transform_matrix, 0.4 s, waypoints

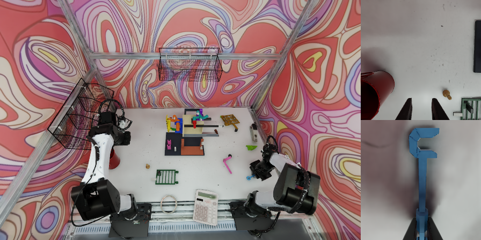R 173 -384 14, 0 2 -100, -93 -37 -1, 11. L 309 347 201, 41 -5 -91, 0 -100 5, 22. Camera -123 65 890, 64 -2 -77, -2 -100 1
right matrix: 0.372 -0.928 -0.002 0.173 -0.928 -0.372 0.023 -0.384 -0.022 -0.007 -1.000 0.014; gripper: 0.011
left matrix: 0.914 -0.002 0.406 0.309 0.019 -0.999 -0.047 0.347 0.405 0.051 -0.913 0.201; gripper: 0.022

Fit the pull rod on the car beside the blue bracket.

right matrix: 0.394 -0.919 0.018 0.179 -0.919 -0.394 0.008 -0.385 0.000 -0.020 -1.000 0.045; gripper: 0.000
left matrix: 0.914 -0.003 0.405 0.309 0.018 -0.999 -0.047 0.347 0.405 0.050 -0.913 0.201; gripper: 0.023
